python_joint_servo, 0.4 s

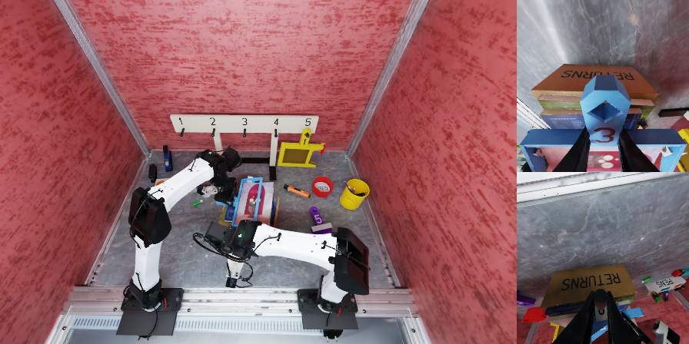R joints 73 93 75 -58 13 -100, 140 8 138, 29 14 -95, 12 98 19, 14. L joints -34 119 110 -75 9 -118, 332 47 137, -2 -18 -98, 99 -12 1, 34. Camera -125 -63 881, 63 0 -77, 1 -100 0
right.servo_j([1.268, 1.616, 1.307, -1.010, 0.226, -1.751])
right.gripper.move(0.014)
left.servo_j([-0.592, 2.076, 1.921, -1.315, 0.162, -2.053])
left.gripper.move(0.034)

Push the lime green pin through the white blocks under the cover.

right.servo_j([1.257, 1.630, 1.317, -1.014, 0.226, -1.759])
right.gripper.move(0.000)
left.servo_j([-0.591, 2.093, 1.907, -1.320, 0.155, -2.052])
left.gripper.move(0.000)
